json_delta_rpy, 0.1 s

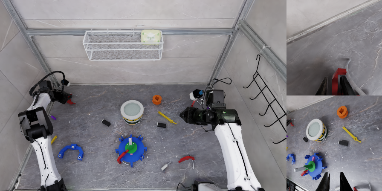R 298 -250 251, 52 42 -74, 9 -89 -45, 18. L 616 447 33, 66 -29 -70, -47 -88 -7, 19. Camera -120 -51 885, 65 -1 -76, -2 -100 0

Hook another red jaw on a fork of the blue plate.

{"left": {"position": {"x": -0.1, "y": -0.3, "z": 0.2}}}
